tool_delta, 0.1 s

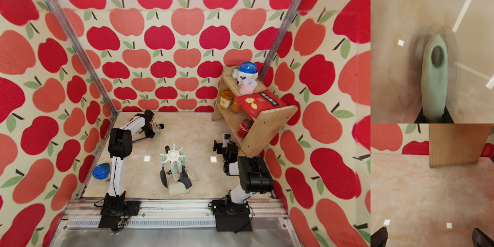R 256 804 510, -4 32 95, 100 2 3, 91. L -259 888 612, 5 99 13, 40 10 -91, 16. Camera 903, 0 77 64, 100 0 0

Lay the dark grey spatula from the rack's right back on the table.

R500500500 L503498494500501499484
